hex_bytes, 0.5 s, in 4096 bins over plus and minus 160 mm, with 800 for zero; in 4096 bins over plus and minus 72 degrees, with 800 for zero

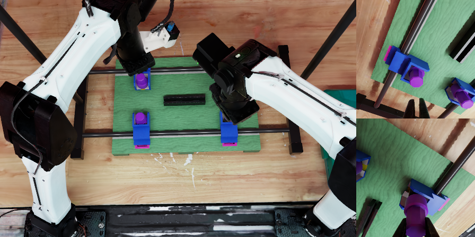R 103 738 267, 4 100 2, 51 -1 -86, 21. L -120 714 374, 3 100 2, 50 1 -87, 3. Camera 846, -3 95 32, 100 3 0

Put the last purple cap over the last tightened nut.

7F37F783E800800800E44800800800800800800F6D
